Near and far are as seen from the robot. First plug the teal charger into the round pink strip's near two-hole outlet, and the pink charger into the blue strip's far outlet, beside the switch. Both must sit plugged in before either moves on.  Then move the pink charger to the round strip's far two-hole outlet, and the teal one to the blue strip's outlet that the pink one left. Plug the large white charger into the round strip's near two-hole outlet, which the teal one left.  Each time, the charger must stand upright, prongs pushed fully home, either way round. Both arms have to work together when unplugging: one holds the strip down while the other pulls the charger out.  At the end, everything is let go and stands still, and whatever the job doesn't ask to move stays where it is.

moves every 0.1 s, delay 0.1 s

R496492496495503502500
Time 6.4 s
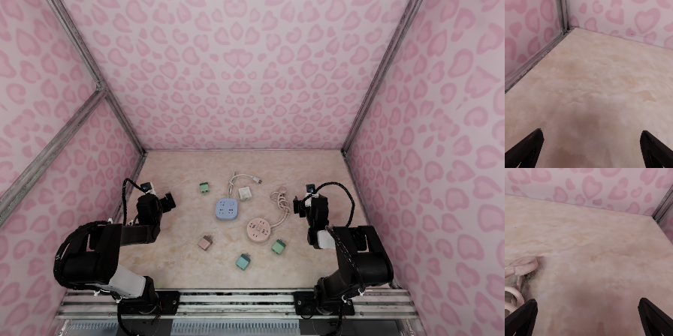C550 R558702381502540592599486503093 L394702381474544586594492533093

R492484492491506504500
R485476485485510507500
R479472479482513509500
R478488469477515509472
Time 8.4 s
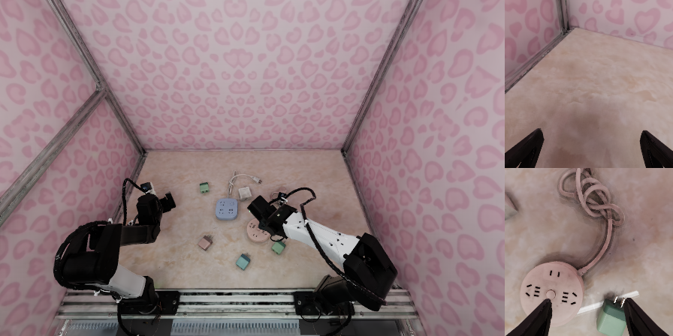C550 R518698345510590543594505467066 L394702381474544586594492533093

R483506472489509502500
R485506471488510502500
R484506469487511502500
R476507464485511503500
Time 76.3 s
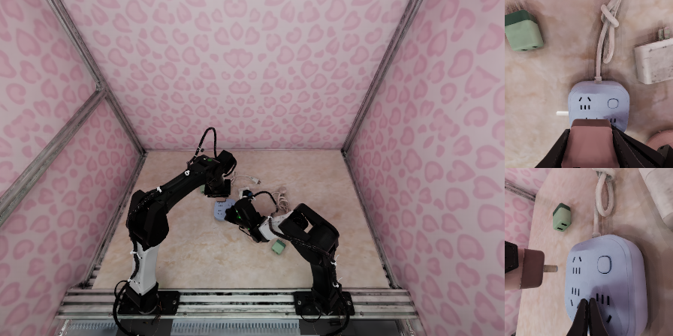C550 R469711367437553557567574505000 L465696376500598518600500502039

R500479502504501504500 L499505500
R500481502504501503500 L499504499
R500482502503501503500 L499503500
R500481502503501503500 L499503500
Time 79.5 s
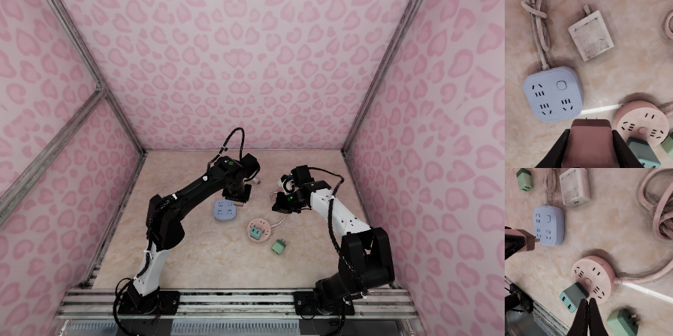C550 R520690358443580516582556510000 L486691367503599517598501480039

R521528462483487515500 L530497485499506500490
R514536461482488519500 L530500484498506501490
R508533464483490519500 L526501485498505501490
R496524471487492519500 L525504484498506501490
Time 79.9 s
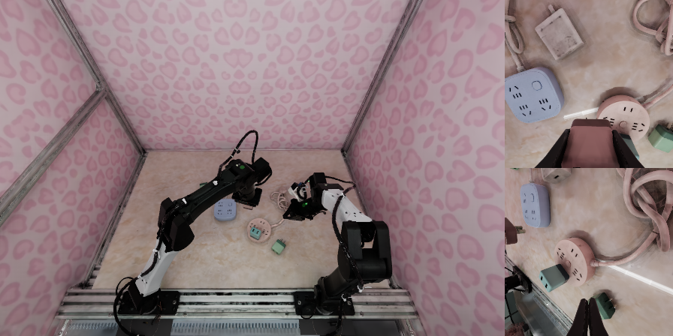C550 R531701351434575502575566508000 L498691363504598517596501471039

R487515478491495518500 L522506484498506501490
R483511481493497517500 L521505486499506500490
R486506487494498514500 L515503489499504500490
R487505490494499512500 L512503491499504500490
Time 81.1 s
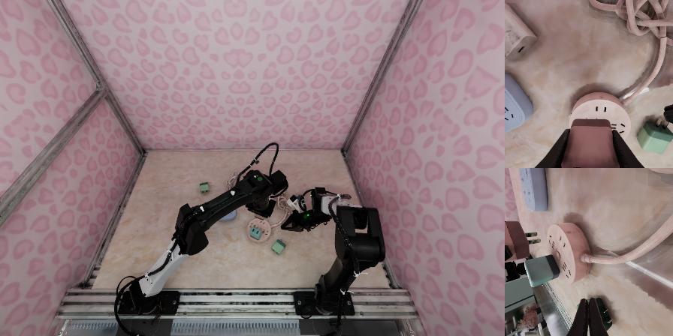C550 R528710347422563497562578509000 L508698357503599515591503459039

R492500489492500508500 L508500497500502498490
R493499489492500507500 L506500497
R493498489492500507500 L505500497
R494498488492500507500 L504501497
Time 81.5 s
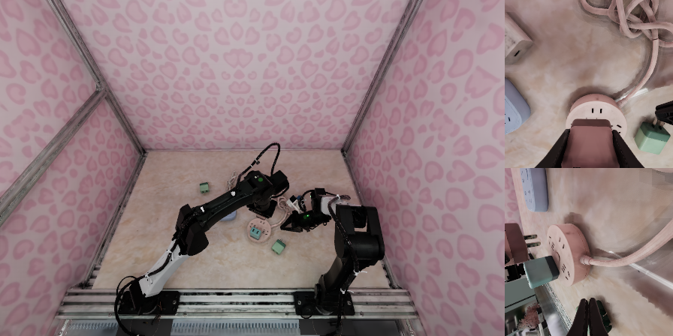C550 R528710347422562497562578509000 L509698357505599515591502458039

R494499488492500507500 L504501497
R494499488492500506500 L503500498
R495498490494500504500 L502501498
R497498494496500502500
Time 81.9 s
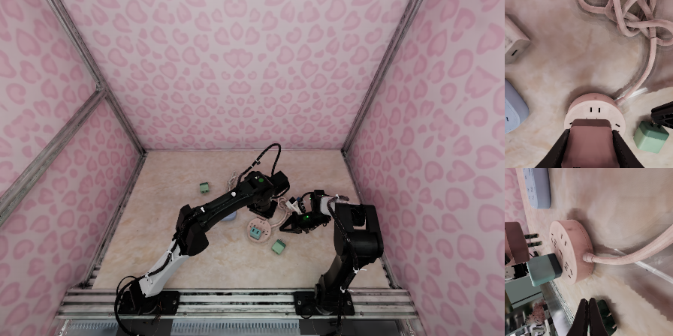C550 R526710345419558494558582505000 L509698356505599514590502457039

R499498497
hold
hold
hold
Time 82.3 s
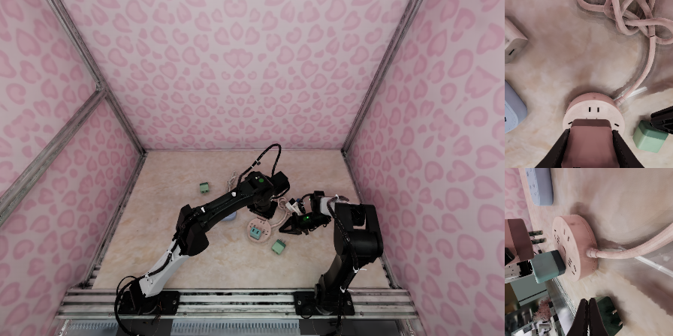C550 R526710344418557493556582503000 L509699356505599514590502457039

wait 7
L502503499
L503505498
L503507498
L502510497
L501512498
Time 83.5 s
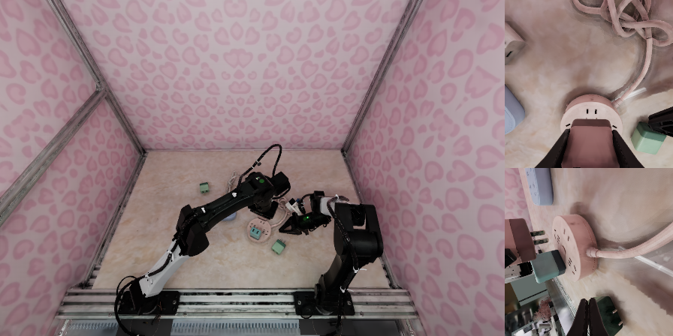C550 R526710344418557493556582503000 L510700356506599514590501457039

L500509499
L500506499
L500504499
L499503499
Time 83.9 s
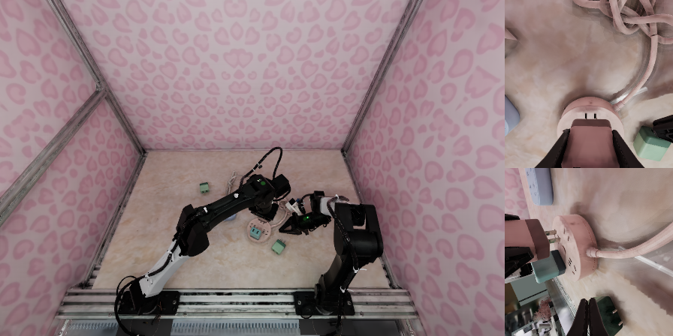C550 R526710344418557493556582503000 L511703356505599514590502457039

L500500499
hold
L499498499
L499497499
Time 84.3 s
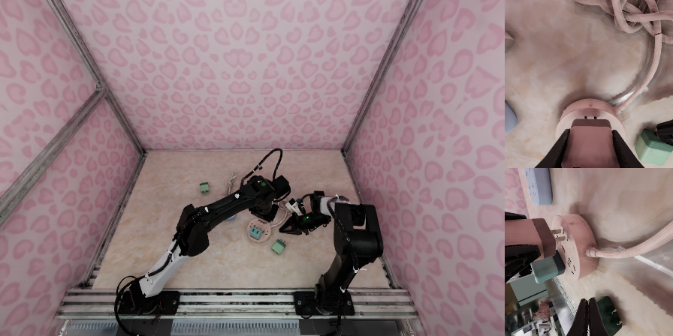C550 R526710344418557493557582503000 L511704356505599514590502457039

L498497499
L499496499
L499495499
L500494500
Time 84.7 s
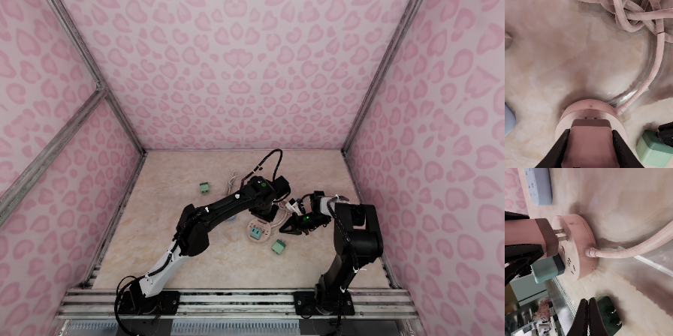C550 R526710344418557493557582503000 L511705356505599514590502457039

L500494500
L500493500
L500493501
L500494500
L500495501
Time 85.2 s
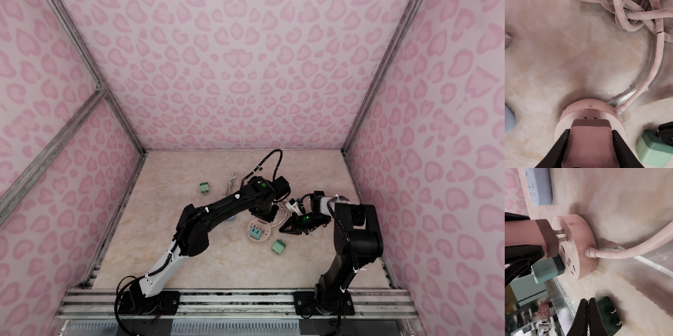C550 R526710344418557493557582503000 L511704356505599514590502457039

L500497500
hold
hold
hold
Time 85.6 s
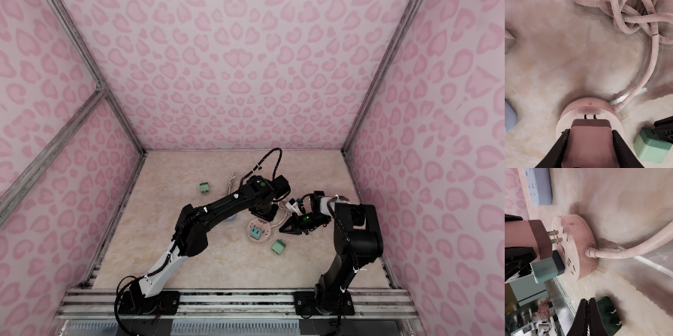C550 R526710344418557493557582503000 L511703355505599514590501457039

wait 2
L499503501
L499504502499500501490
L499506502
L499506502
L500508502499500501490
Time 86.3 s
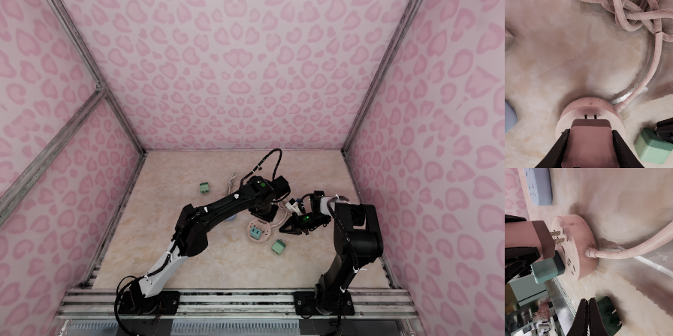C550 R526710344418557493557582503000 L510704355505599514590502457039

L499510501
L499511502498500502490
L499513501498500503490
L499514501498500503490
L499516501498500503490
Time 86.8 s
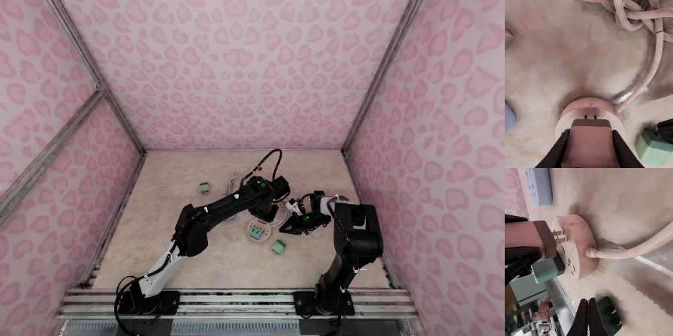C550 R526710344418557493557582503000 L510704355505599514590501457039

L498519501497500504490
L498521501497500504490
L498521501497500504490
L498520501497500504490
L495528498496500505490
L492536495495500506490
L489544493494500508490
L489543492493500508490
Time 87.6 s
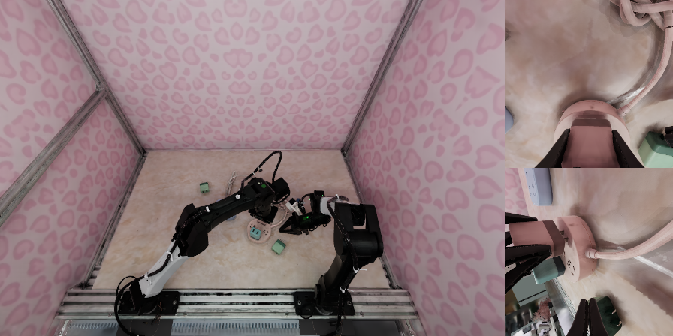C550 R526710344418557493557582503000 L510707355503599513590503457039

L487547490492500510490
L484555488490500512490
L482558487489500513490
L481558486488500514490
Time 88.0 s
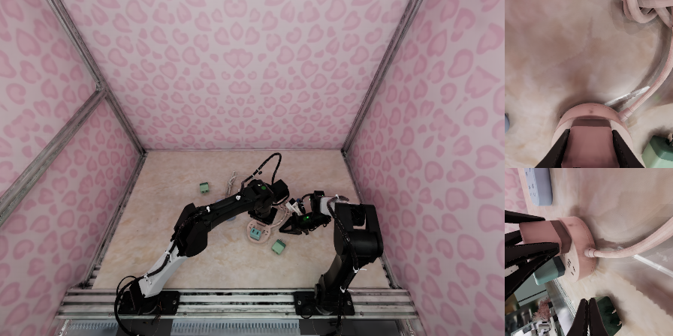C550 R526710344418557493557582503000 L509709355503599513590503457039

L481557486488500514490
L481557486488500514490
L481557486488500514490
L481557486488500514490
L486543490492500510490
L491528495495500506490
L496515498497500503490
L500501502500500500490
L500502502
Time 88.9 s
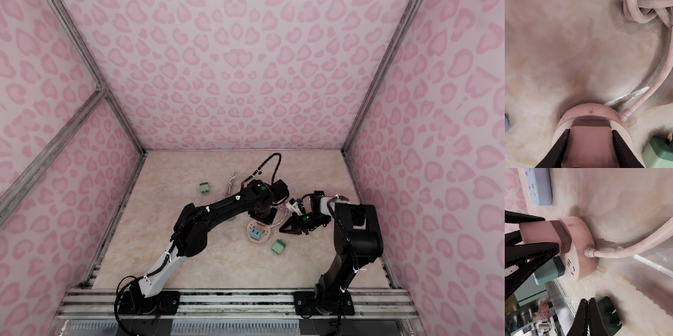C550 R526710344418557493557582503000 L509709355504599513590502457039

L499502501
L500503501
L500503501
L500503501
L499503501
L500503501
L500503501
L500502501
L500502501
L500502501
L500502501
L500502501
L500502500500500500526
L500502499500500500526
L500502499500500500523
L499501500
L499499500
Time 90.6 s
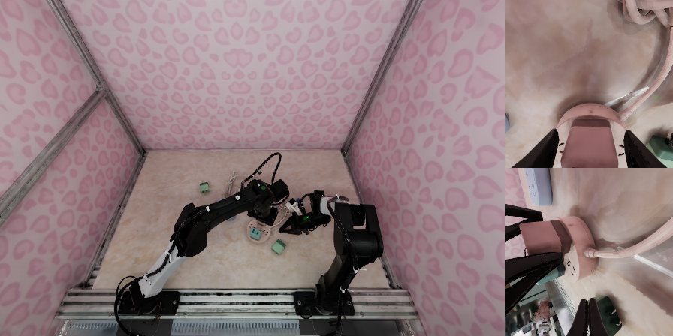C550 R526710344418557493557582503000 L510709355504599514590502457064

L499496500
L500489499
L500482499
R493487500500504503500 L499473499
R485474499501509505500 L496470497
R482477498501509506500 L490478491497500504500
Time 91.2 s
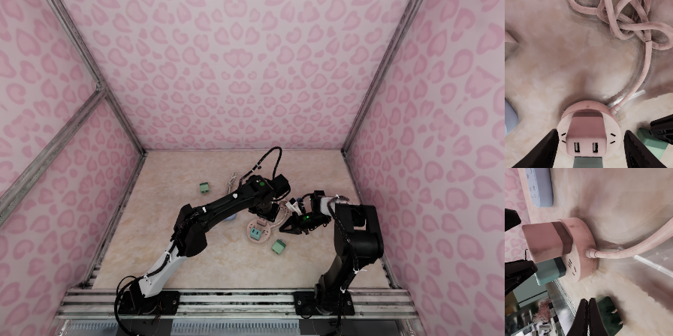C550 R525707345418557497557582503000 L512698357509598517590499457064

R481487496499507507500 L485487485496500506500
R483501499496505507500 L480496479494500508500
R484507498494504507500 L481492477495500506500
R484505498496504507500 L481491472494500504500
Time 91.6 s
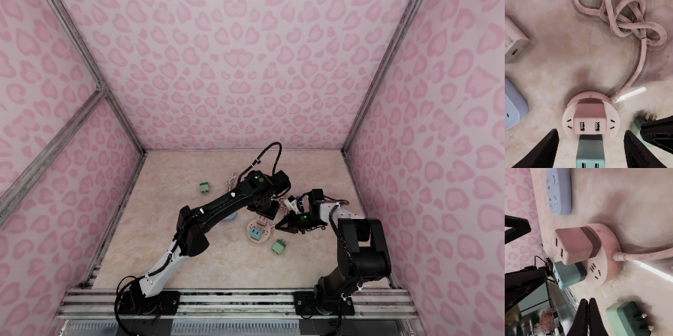C550 R520703344416554502554584501000 L509697354503599513590503457064

R484504498497503507500 L481486469494500502500
R488503498498502506500 L488483477496500499500
R488501500499502506500 L492488480496500498500
R489500500500502506500 L493495482496500498500
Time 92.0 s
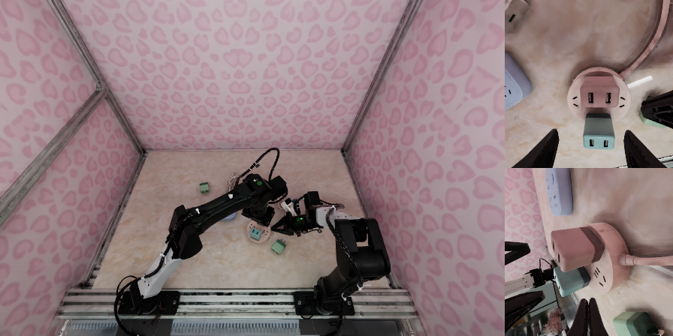C550 R517705344414551503551586497000 L504695347500600509590504456064

R489501498499502505500 L492501480495500499500
R490500498500501505500 L495500482496500498500
R491500498500501505500 L498496486497500497500
R492500498500501504500 L499495488498499497500
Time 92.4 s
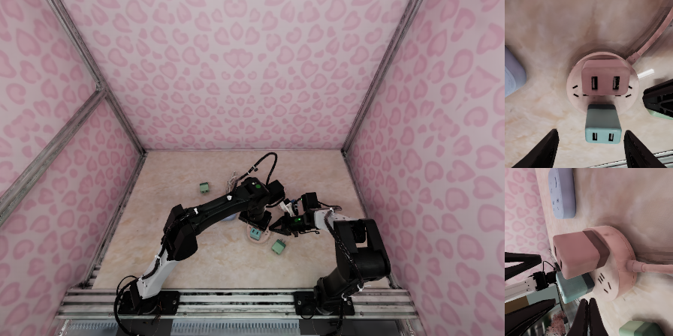C550 R515705344413549505549587496000 L501699343497600504590504456064

R493500497500500504500 L499495489498499497500
R493500498500500504500 L498496488497499498500
R493501497500500504500 L497496488497500498500
R494501496500500503500 L498494489498500498500
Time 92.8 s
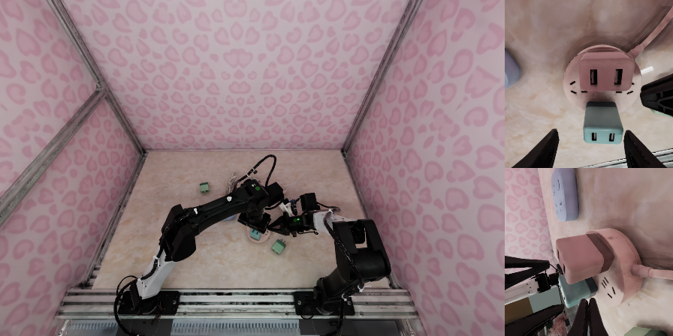C550 R513705345412548506547588495000 L500701342497600501590503456064

R495501496500500503500 L498492490
R497500497 L500490492500500497500
R497501496 L500490493500500497500
R497501496 L500490494
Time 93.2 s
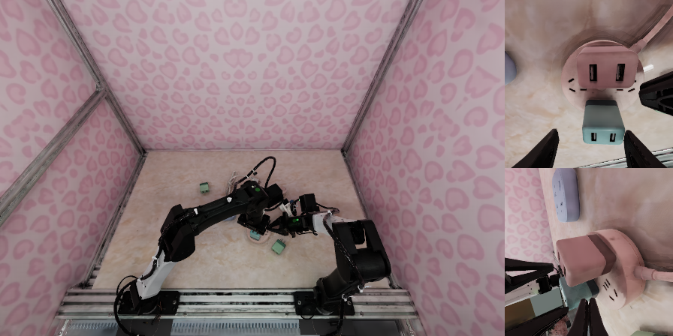C550 R513705345412547507546588495000 L499701340497600500590503456064

R497501495 L500490494
R498500496 L500491495
R499500498 L500495496
L499499498
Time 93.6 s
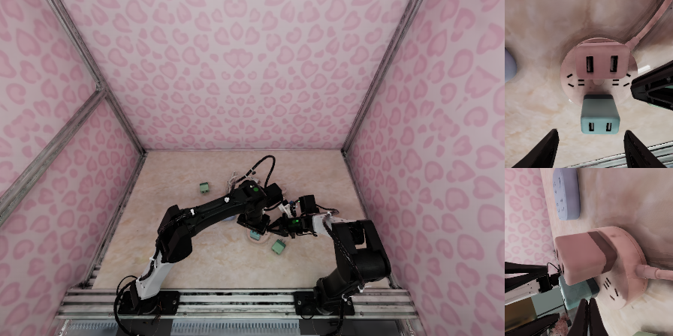C550 R512705344411545506545589495000 L500698339500600501590500456064

L498502499
L499502499
hold
hold
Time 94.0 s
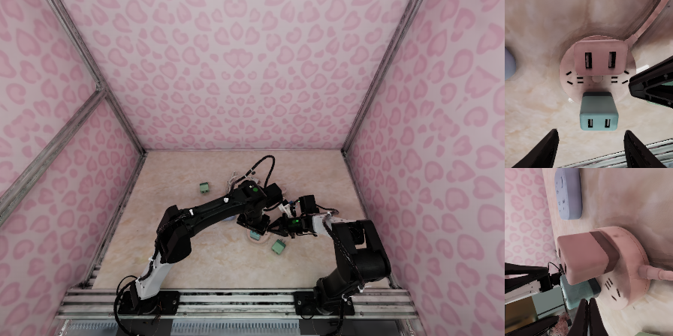C550 R512705344411545506545589495000 L500698339500600500590500456064

L504506500
L508511499
R497505500500499500500 L508517499500499501500
R495509500500498500500 L507522501
R494512500499497500500 L505526502
R496512500 L503524502
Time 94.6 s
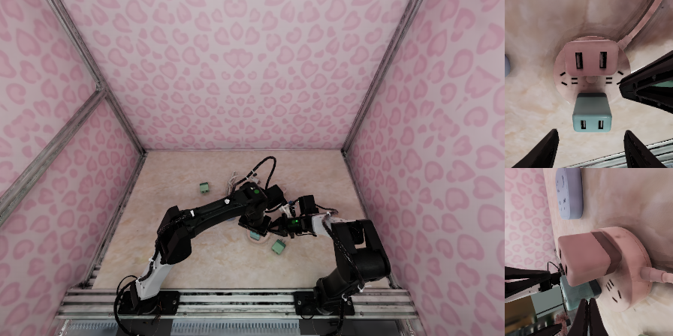C550 R511706343411545505544590497000 L501700338500600501590500457064

R496511501 L503522503
R496508502501498500500 L503522503
R495509502 L501524502
R496510501500498499500 L501524502
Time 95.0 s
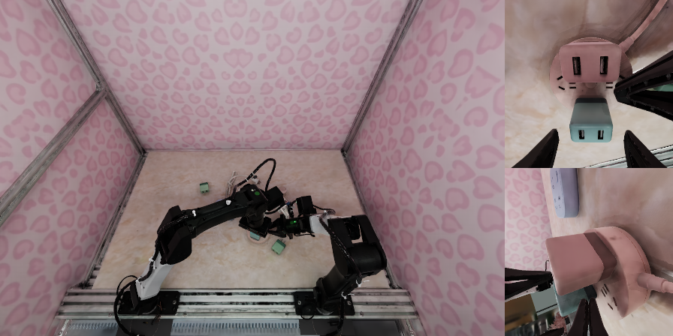C550 R510708343411545504545589497000 L502702338501600501590500457064

R496510501 L501523502
R496510501 L502522502
R497509501 L501521502
R499508501 L501519502
